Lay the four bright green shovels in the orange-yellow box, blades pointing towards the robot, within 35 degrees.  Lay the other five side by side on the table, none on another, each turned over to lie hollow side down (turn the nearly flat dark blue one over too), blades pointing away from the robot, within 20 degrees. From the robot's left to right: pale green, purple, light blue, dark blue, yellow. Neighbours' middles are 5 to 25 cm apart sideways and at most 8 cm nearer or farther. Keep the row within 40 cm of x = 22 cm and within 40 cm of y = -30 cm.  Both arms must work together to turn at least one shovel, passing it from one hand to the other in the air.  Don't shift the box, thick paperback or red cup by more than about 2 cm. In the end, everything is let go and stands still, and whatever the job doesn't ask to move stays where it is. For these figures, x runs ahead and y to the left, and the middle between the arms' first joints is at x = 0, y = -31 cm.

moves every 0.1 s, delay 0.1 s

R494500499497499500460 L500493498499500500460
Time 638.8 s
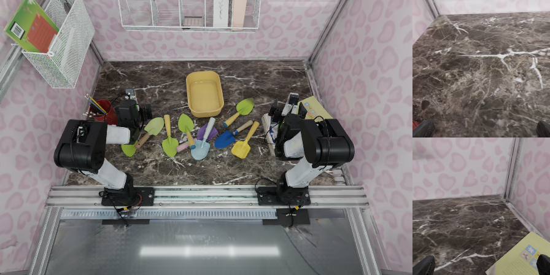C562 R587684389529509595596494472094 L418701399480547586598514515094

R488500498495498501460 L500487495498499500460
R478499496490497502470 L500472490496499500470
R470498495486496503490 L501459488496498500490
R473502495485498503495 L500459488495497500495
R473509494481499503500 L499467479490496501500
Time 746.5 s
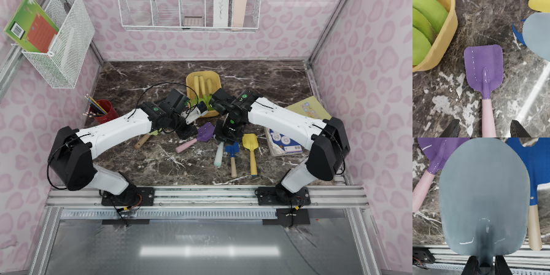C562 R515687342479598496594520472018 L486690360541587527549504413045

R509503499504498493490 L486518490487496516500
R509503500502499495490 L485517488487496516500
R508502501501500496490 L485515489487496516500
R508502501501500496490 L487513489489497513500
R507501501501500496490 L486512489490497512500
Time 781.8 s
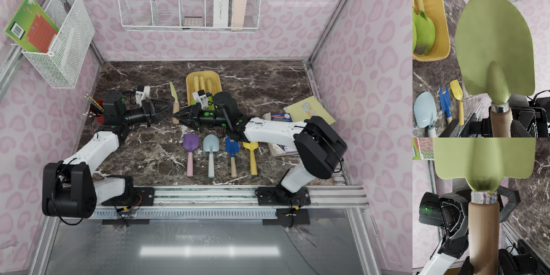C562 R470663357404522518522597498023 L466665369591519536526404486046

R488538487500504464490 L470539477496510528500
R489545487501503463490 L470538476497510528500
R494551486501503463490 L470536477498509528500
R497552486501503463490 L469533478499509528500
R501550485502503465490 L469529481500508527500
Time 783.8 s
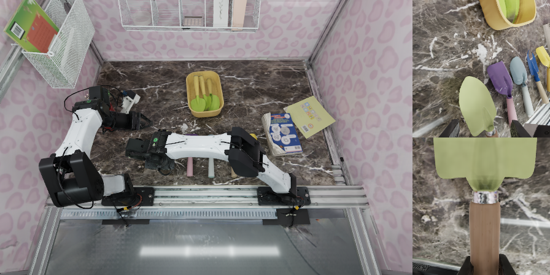C562 R454702329484596522599516500023 L442682361565571526576442470046

R521511497502503485490
R521511496503503485490
R521510498502502487490
R521508500502502488490
R520506503502502490490
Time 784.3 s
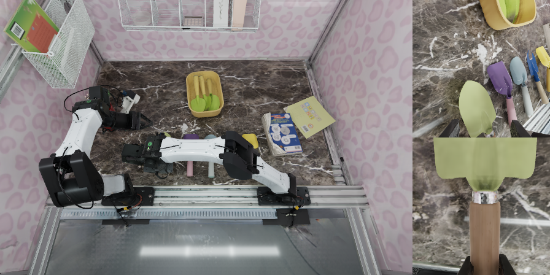C562 R455704326491597522600509500023 L442682361565571526576442471046

R519506504502503491490
R518506505502503491490
R518506504502502491490
R516506504502502492490
R512504503501501494490
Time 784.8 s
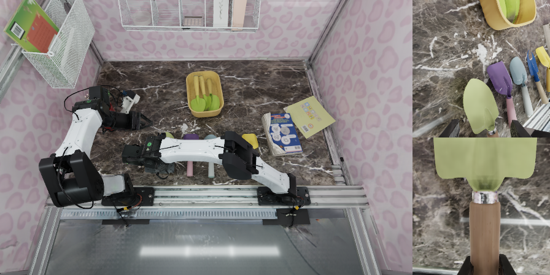C562 R457704326495597523600505499023 L442682361565571526576442471046

R508502502501501497490
R504501501
R502501501
hold
hold
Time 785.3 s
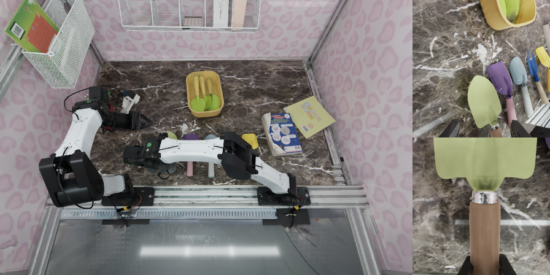C562 R459705327499597524600502498023 L442682361565571526576442471046

hold
hold
hold
hold
R499498500
R499498500
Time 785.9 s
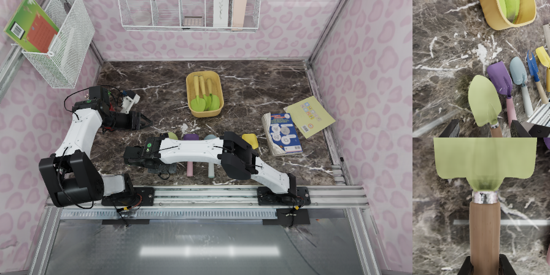C562 R460706327500597524600500498023 L442682361565571526576442471046

R499502500501500500490
R499506500
R498516501502500501490
R498525501
R497524500
R494518500
R492511500
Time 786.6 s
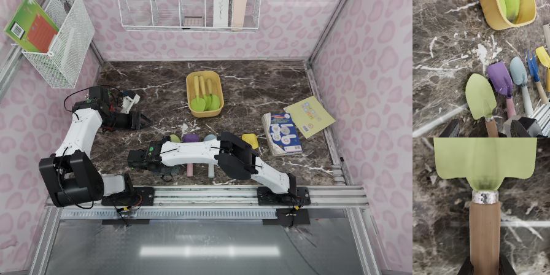C562 R462712327502597525600499498023 L442682361565571526576442471046

R494507500
R495504500
R497504499
R498504499
R499504499
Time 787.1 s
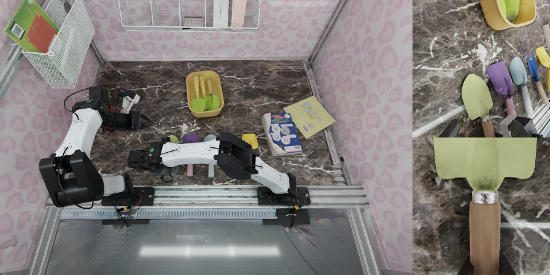C562 R460713327499597525600501498023 L442682361565571526576442471046

R499504499501500499522
R499504499501500499522
R499503498500500499519
R499501497
R498499497
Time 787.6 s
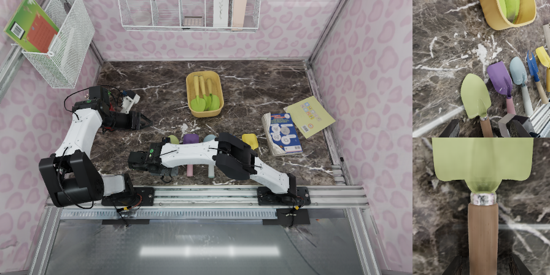C562 R460715328500596527600500497043 L442682361565571526576442471046

R498498498
R499492498
R500488497
R502471495500500501500
R503456494501500502500
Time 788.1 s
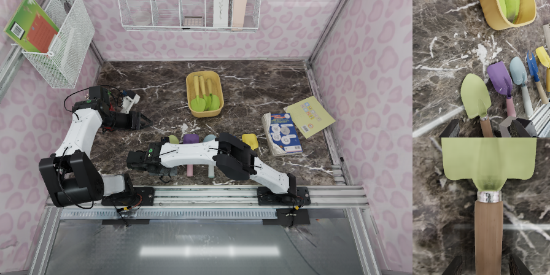C562 R459713327499596527600502498044 L442682361565571526576442471046

R513442498503500505500
R522431504505500509500
R534435511505500511500
R539446517505500510500
R539461520505500509500
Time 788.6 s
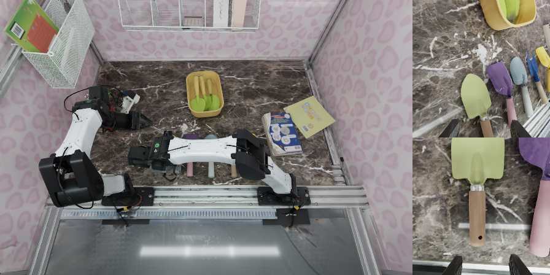C562 R465695326493595530600508498044 L442682361565571526576442471046

R525477518504500507500
R525483518503499506500
R528483519503498507500
R536481520503498508500
R528478516503498508500
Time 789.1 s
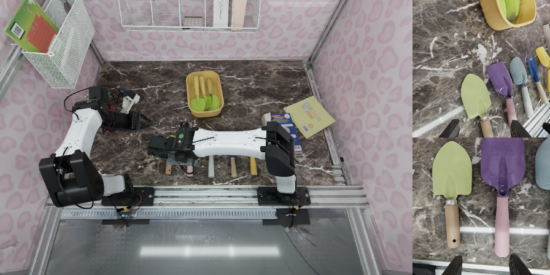C562 R479690331490594533599511497044 L442682361565571526576442471046

R527479517503498508500
R529485517502497507500
R538490517502497505500
R530489515501497506500
R527489513500497506500
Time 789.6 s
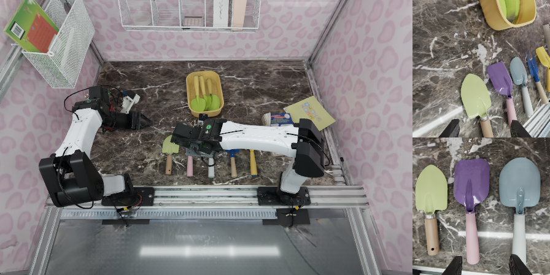C562 R494685338487593535599515496044 L442682361565571526576442471046

R529492513500496505500
R536495513499496504500
R529495511499496504500
R528494511499495504500
R530496511499495503500
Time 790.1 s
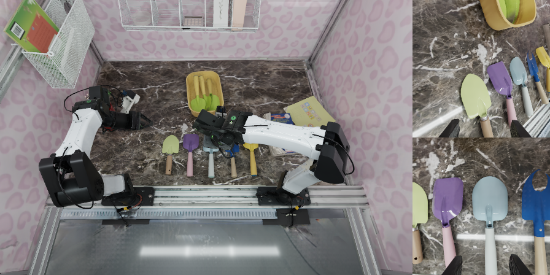C562 R508684344486592536598517494044 L442682361565571526576442471046

R537499511498495502500
R529497509499495502500
R529497508499494501500
R531499508498493499500
R539501509497494498500
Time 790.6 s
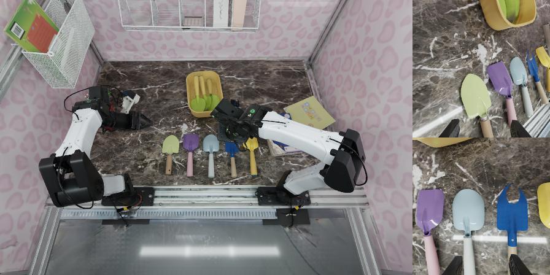C562 R521683350486593535598517494044 L442682361565571526576442471046

R532501506497495499500
R531500504497493498500
R532500505497493498500
R538499508496493497500
R531499505497494498500
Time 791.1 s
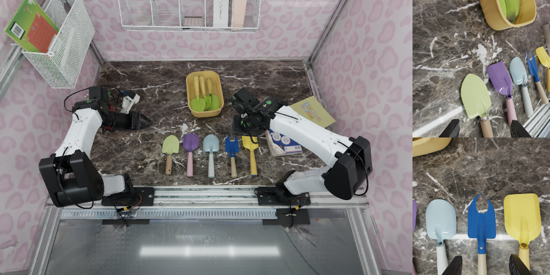C562 R536683356492595531599511493044 L442682361565571526576442471046

R527498503497493498500
R523495502498492498500
R523494504499493498500
R520492505500494499500
R513491505500494500500
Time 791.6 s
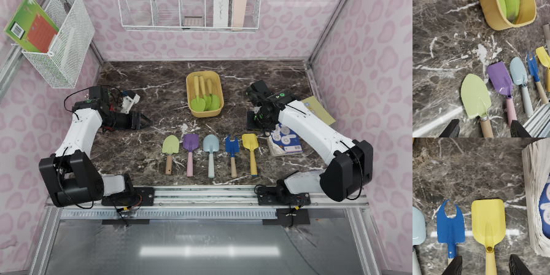C562 R549684359498597526600504493044 L442682361565571526576442471046

R509492504500495501500
R506493504500495502500
R506495503500496502500
R505495503500496502500
R504495503500496502500
